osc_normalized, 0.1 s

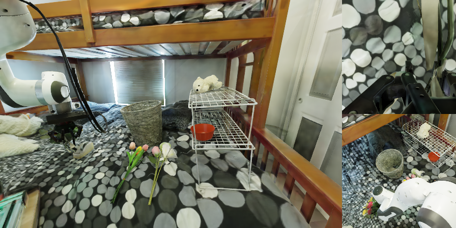R 241 403 133, -2 -2 -100, -100 -4 2, 33. Camera 241 -387 476, 61 73 -30, 76 -64 -1

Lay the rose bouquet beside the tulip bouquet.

[0.044, -0.056, 0.001, 0.012, 0.000, -0.107, 1.00]
